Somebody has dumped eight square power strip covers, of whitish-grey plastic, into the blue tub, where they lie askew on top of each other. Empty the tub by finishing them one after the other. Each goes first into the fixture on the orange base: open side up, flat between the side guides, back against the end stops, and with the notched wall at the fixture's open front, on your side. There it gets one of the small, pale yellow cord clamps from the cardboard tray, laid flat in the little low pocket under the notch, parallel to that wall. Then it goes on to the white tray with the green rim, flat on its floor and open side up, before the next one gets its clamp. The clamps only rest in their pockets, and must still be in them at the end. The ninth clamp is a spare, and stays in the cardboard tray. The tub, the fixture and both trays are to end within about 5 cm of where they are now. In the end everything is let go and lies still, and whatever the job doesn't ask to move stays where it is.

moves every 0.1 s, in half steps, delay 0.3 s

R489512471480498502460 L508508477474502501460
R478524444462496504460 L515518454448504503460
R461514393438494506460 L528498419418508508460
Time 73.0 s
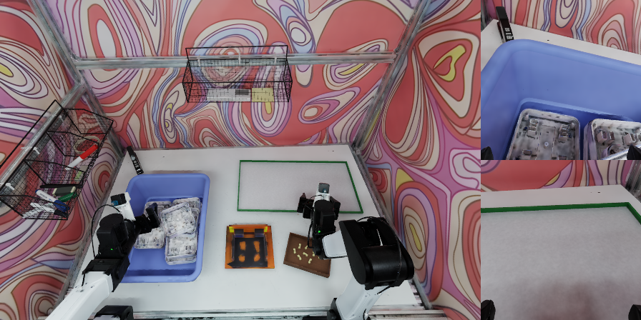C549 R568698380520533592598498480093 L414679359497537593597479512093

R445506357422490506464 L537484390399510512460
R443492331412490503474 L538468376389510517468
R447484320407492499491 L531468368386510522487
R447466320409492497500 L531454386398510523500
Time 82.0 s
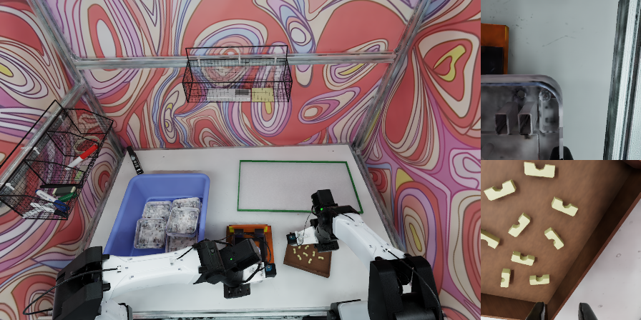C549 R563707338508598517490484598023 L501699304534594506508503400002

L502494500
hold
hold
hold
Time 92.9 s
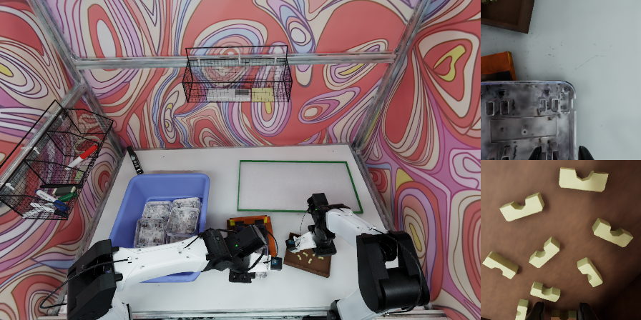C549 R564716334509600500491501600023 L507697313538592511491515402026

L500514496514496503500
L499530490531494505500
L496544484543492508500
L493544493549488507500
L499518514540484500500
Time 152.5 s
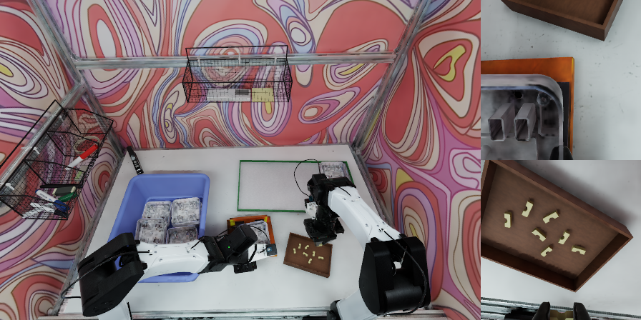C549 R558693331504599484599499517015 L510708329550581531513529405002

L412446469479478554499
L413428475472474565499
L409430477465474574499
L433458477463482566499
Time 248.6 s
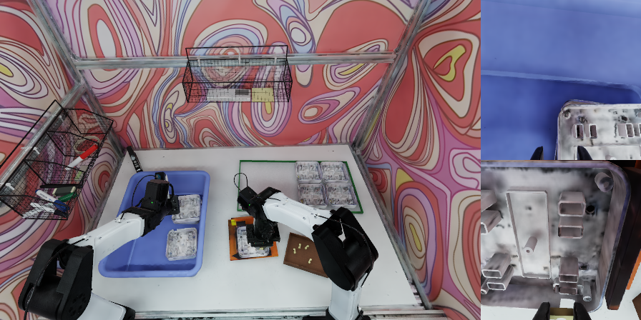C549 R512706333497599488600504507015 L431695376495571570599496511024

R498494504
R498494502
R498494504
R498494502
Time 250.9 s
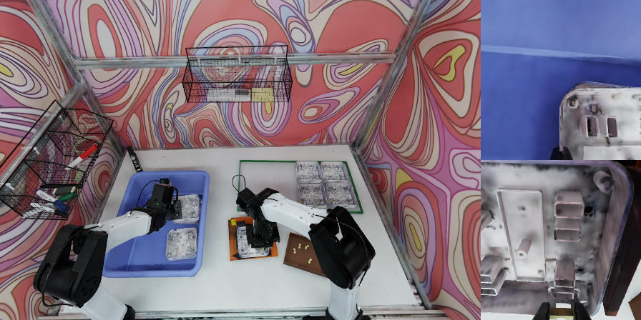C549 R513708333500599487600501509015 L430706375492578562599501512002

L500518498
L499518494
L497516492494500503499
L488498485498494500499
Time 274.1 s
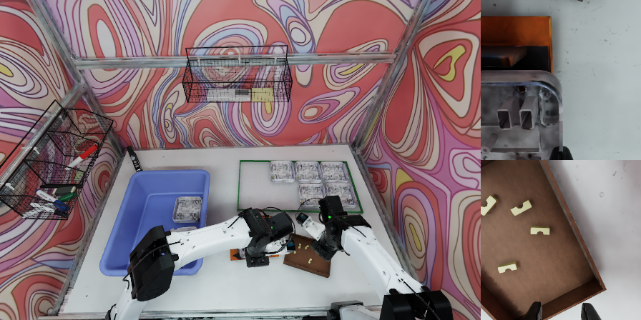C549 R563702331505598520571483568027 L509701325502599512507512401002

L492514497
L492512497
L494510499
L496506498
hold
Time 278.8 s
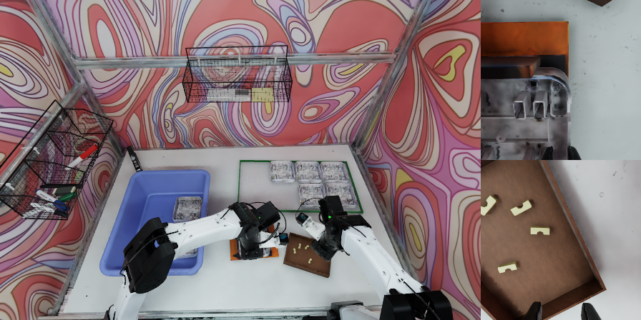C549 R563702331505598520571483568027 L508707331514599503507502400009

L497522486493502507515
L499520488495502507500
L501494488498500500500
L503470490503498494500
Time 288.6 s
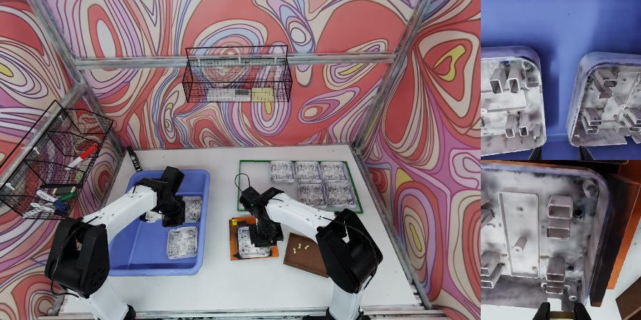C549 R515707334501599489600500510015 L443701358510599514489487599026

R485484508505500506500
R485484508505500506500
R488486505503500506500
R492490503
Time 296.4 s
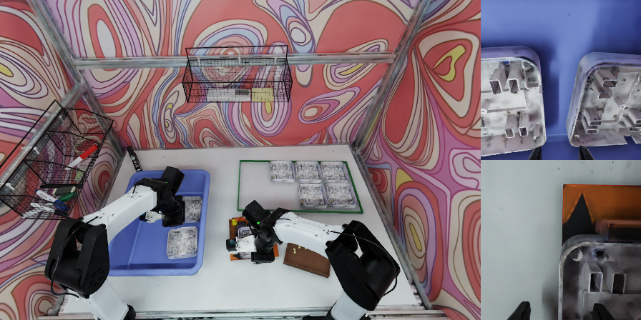C549 R508712328476597498494501600020 L443701358510599514489487599026

R502510496
R502510496
R501510494
R501510492
R501510490
R501510488
R503488486502500504498
R505464485509502507498
R507432485516506514498
R509404487522512518498
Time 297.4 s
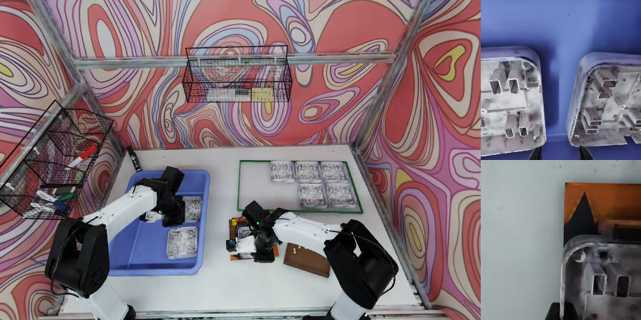C549 R508712328476597498494500600002 L443701358510599514489487599026

R516404520515536513498
R524420554507558505498
R529452588498576500498
R530464614498586502498
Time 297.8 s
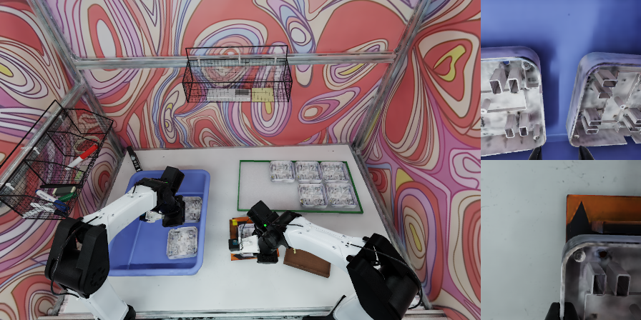C549 R508703326468594506496492600002 L443701358510599514489487599026

R532480617498588500498
R532486617496588500498
R532486617498588502498
R534484617498590504498
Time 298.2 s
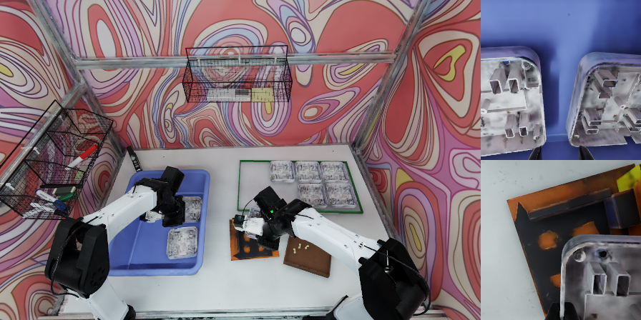C549 R512696338469594516529494595002 L443701358510599514489487599026

R536484615500590504498
R536484615500590504498
R536486613500590504498
R538486613500590502498
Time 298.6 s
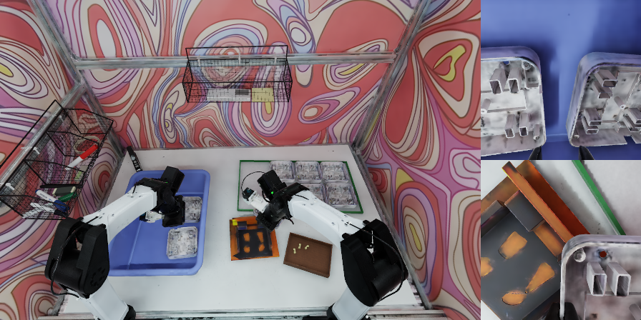C549 R517696357478595523570499572002 L443701358510599514489487599026

R540490613502590504498
R540492615504590504498
R539508611504584504498
R535524609506576501498
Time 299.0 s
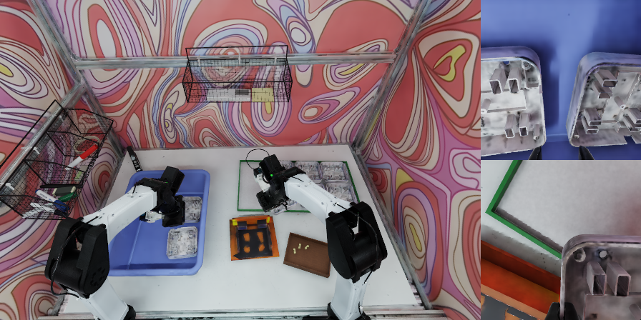C549 R520696375486595529593502538002 L443701358510599514489487599026

R528540574502552498498
R520548542497530494498
R514526523499516492498
R508500521505510493498
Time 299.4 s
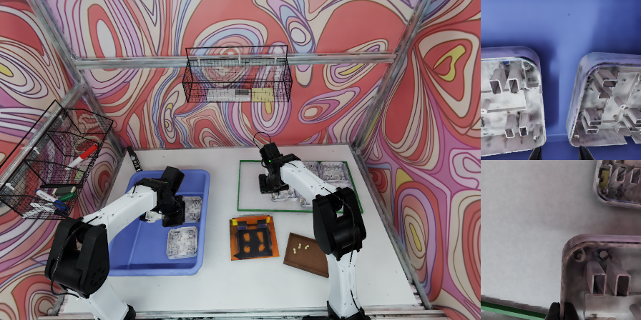C549 R524702391494595531600505504002 L443701358510599514489487599026

R508482521510508495498
R510478521510508495498
R508480519510506495498
R508480519510506495498
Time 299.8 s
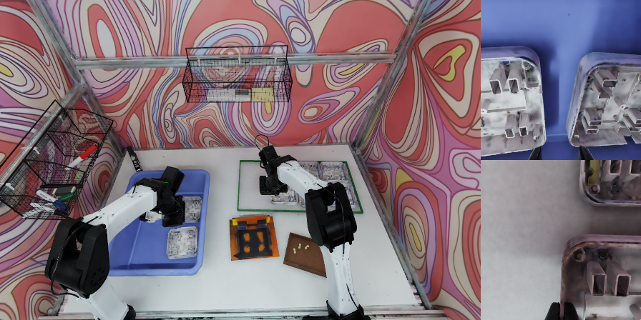C549 R525708391496596527600504500002 L443701358510599514489487599026

R508484515508506495498
R507488511506504495498
R505492508
R502496504
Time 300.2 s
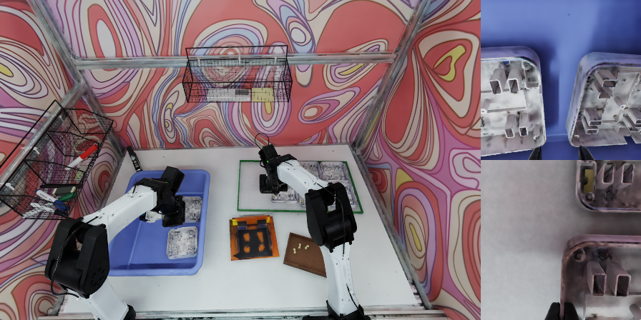C549 R525706392498596529600502498002 L443701358510599514489487599026

hold
hold
hold
R500516496496500500498 L500516496494500503500
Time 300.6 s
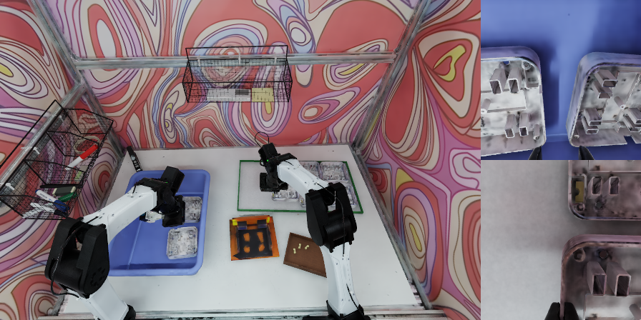C549 R526705394500595531600501497002 L443701358510599514489487599026

R499532494494500499498 L499534492490500505500
R501548492490500499498 L499550488484502506500
R501560490488500497498 L496558484481502508500
R501558488488500497498 L496556482481502508500
R501550490490500497498 L496552482482502506500
R501540492492500499498 L496538484486502505500
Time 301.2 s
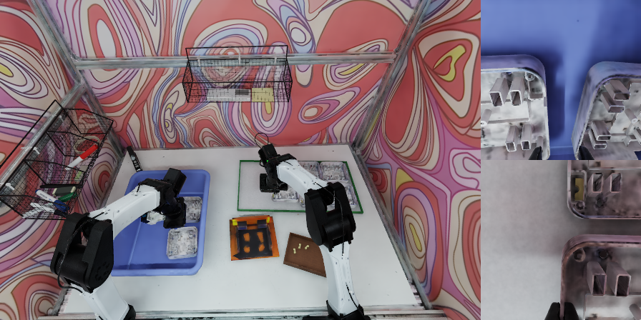C549 R526709393501596528600500496002 L443707357508599507490494599026

R501536492494500499498 L499530486488502505500
R499530492 L499518490492502503474
R499524494 L499512492496502502474
R501522492 L501504494498502502491
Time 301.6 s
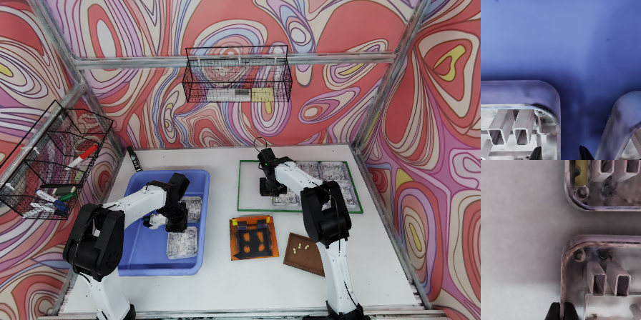C549 R527713392502597525600498496002 L442714355505600499490501599026

R501522492 L499504492
R501524490 L501504492
R501522490 L501504492
R501522490494498499517 L499504492
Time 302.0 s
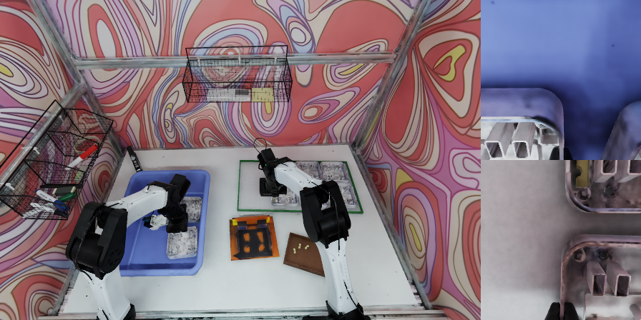C549 R526714393502597525600499496002 L442715355505600499490502599002

R501520490494498499517 L499504492
R501518490494498499512 L499504492
R501510492 L499504492
R501510492 L499504492
R501508492 L499504492
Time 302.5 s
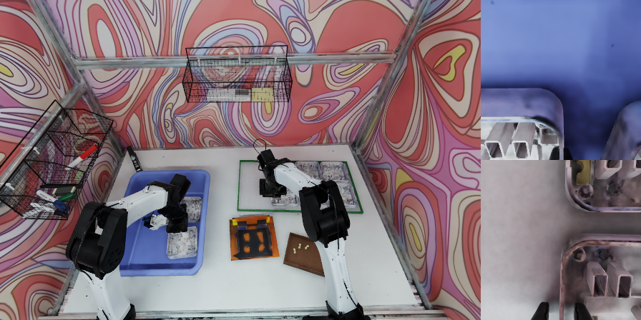C549 R527715392503597525600498496017 L442715355505600499490502599002

R499502494498500500500 L499504492
R500496496 L499504492
R498472500504498504500 L498480498504502498499
R496446502511498505500 L496458502510502495499
R494414505517490506500 L494422497513508493499
R493380507525480508500 L491390491515514492499
R516372482524454504510 L500354476505532491499
R540378458522430498510 L510334465493548493499
R573408424515414490506 L529340471491566495499
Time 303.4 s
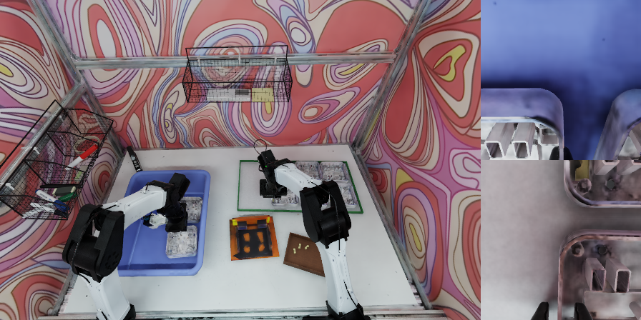C549 R527713391502596526600498499017 L442709355506600503494497600002

R589434408515404486500 L541358466490578497499
R596450394514398484500 L548400459488586501499
R591454390515394486500 L548436463486588503499
R586454395521392488500 L547468465487588507499
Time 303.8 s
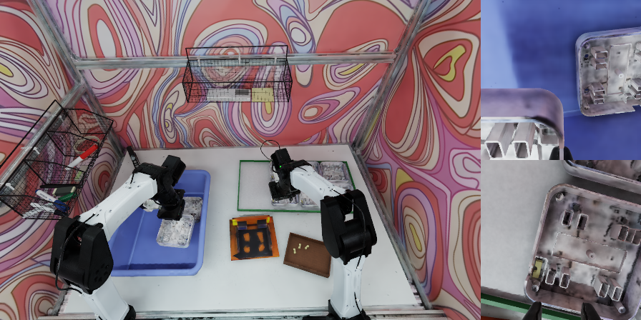C549 R539703378497596528595494530027 L446684355507600505522494597002

R584456397525390489500 L545478469489588509499
R584472401527402489500 L546482473495588511499
R583482409527412491500 L546484479499588510499
R563500429520440496500 L545488483505588512499
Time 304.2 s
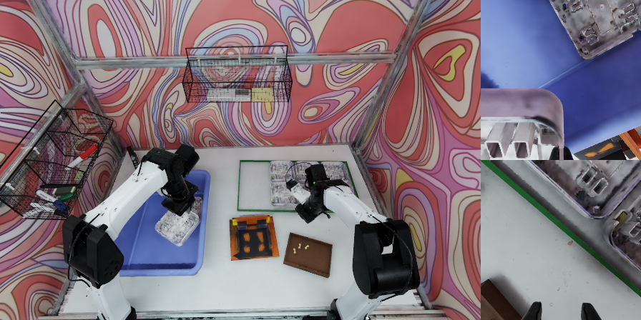C549 R558701357491596526572488568027 L456677351505600497562500578002

R545510447514464499500 L545488487509588511499
R516500476512476501500 L545488487511588511499
R498486498514482503500 L547488489513588511499
R491472515516488502500 L545488489513588511499
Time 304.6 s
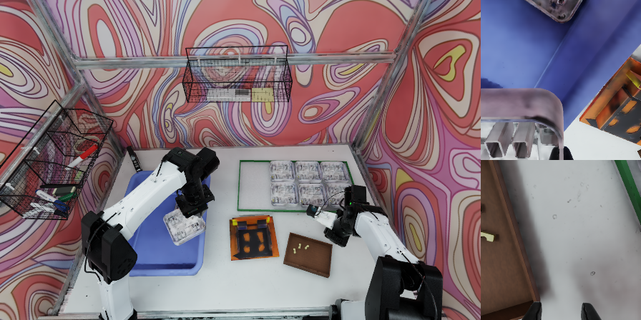C549 R572703343488596527553483583027 L465677348499600496588503547002

R491470515515492505500 L545488489513588513499
R491472511513494505500 L547488491511590513499
R491474511513494505500 L550488493511590513499
R493476509510496503500 L552488495511590511499
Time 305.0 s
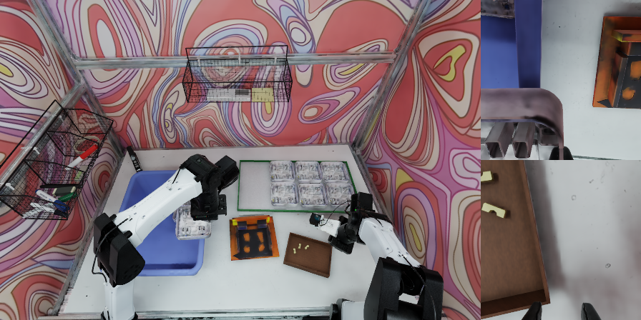C549 R574706340487596527547482586027 L475677343492600503600508497002

R495484507506498503500 L554488497513590511499
R498492504 L558490496515590507499
R500496504 L562492496515590505499
R502496504 L558500494511590505499
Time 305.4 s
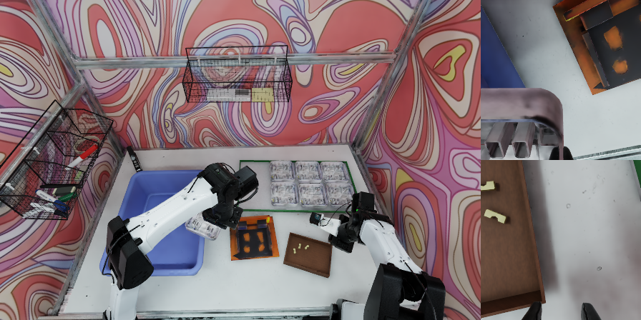C549 R573703341485594531545479587027 L485677339489599511587515453002

R502496504 L554508493507588509499
R502496504 L550526493500582516499
L547540491494576525499
L555558488490564523499
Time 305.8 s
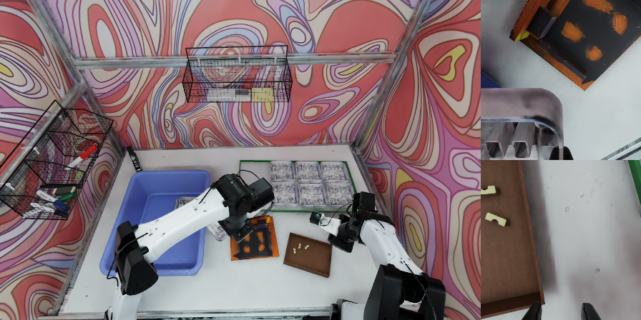C549 R573703341484593532545478586027 L493678334491598517556519419002

L556568480488554519499
L550562475487540509499
L547552471488528501499
L536532478489516495499
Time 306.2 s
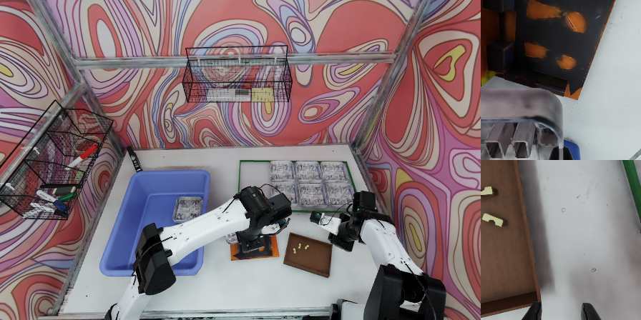C549 R573702342484593532545478586027 L502689330483597515521519404002

L531522485491510493499
L521514492493504493499
L518512494495502492499
L516508496497500494499
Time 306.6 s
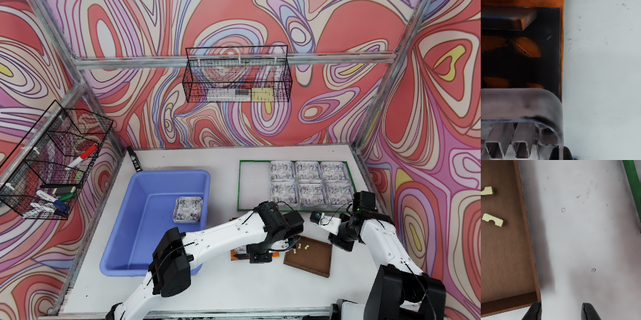C549 R573702342484593532545478586027 L506697325480597512507514401002

L512508497497500494499
L510506497
L508504499495498494499
L506502501495498494499
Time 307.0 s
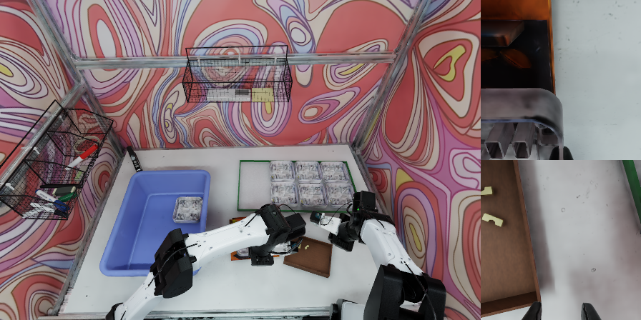C549 R573702342484593532545478586027 L507698324481597512505513401002

L506502501497498494499
L506502503
L504502504
L504498504
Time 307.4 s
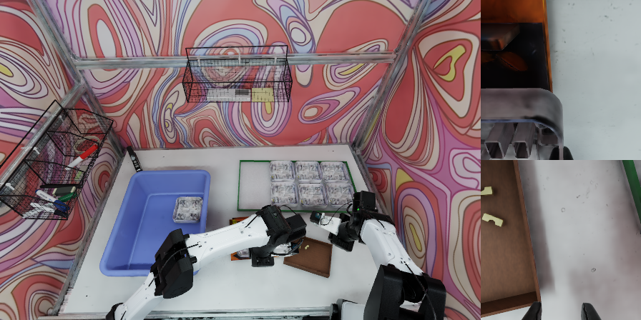C549 R573702342484593532545478586027 L508699324481598511505512401002

hold
hold
hold
hold
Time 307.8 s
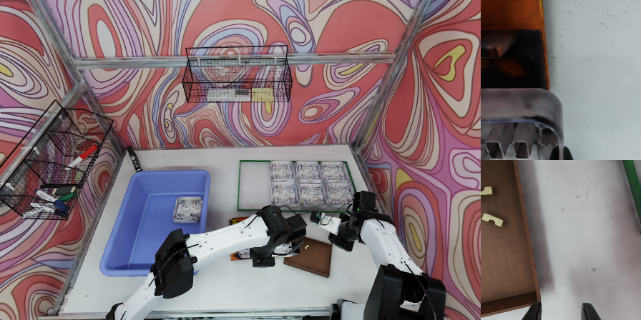C549 R573702342484593532545478586027 L509699324483598510505511401002

L502506502500500502499
L504516504
L504524504498500504499
L504532504
L504532504
L504528504498500504499
L502522502
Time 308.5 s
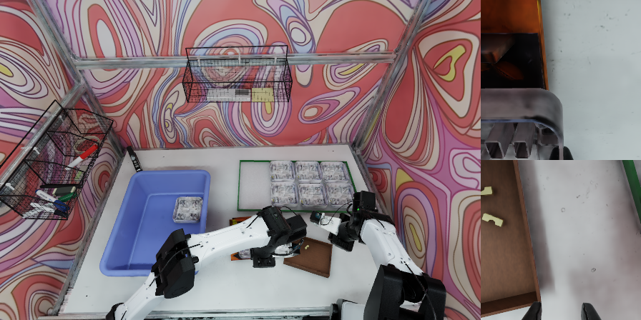C549 R573702342484593532545478586027 L509702324481598510505511401002

L500520500
L500510502
L502504502
hold
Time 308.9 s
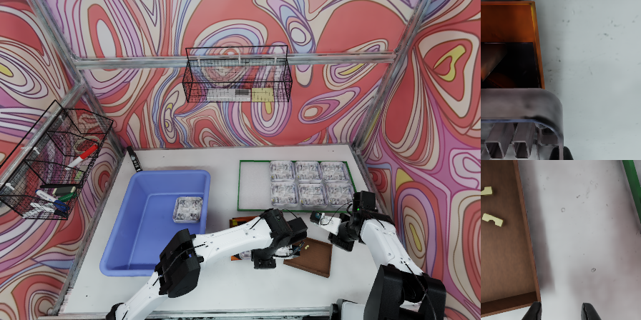C549 R573702342484593532545478586027 L509705324480598509505510401002

hold
hold
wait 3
L502496502
L502496502
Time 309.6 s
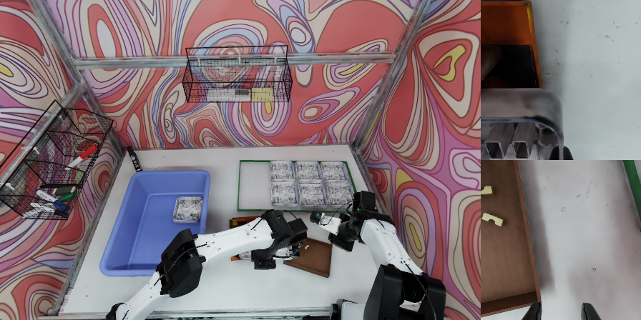C549 R573702342484593532545478586027 L509706324479597509505510401002

hold
hold
hold
hold
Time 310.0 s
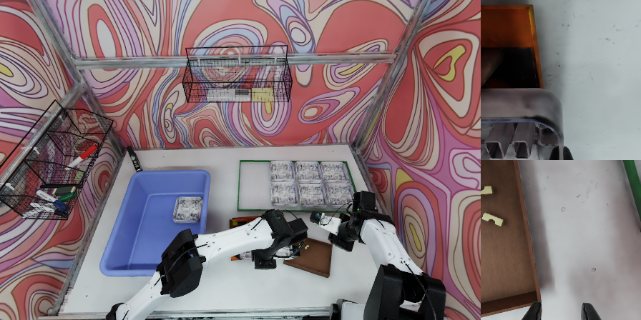C549 R573702341484593532545478586027 L510706324480598509505510401002

L510502503501500494499
L525502506503500488499
L527500507500500484499
L529496509500500480499
L527500511498502478499
L528504515496502476499
L526504517493502473499
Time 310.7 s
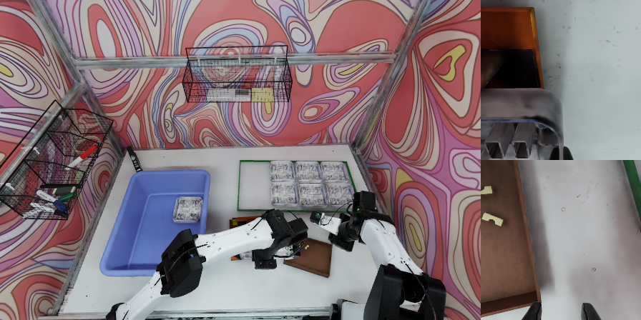C549 R573702341484593532545478586027 L510706324481598509505510401002

L524502520493502471499
L518500518493502473499
L512500519494502477499
L506504518496502482500
